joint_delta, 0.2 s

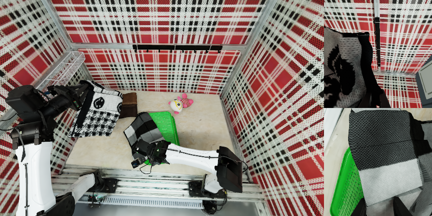R joints 71 90 65 -45 15 -55, 156 12 130, 35 23 -91, 77 48 42, 31. L joints 17 58 85 -34 41 -86, 297 277 496, 91 -41 -11, 11 -3 99, 9. Camera -90 -62 862, 62 3 -79, 4 -100 0

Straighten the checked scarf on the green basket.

R500503485507505503469 L500500500500500500491
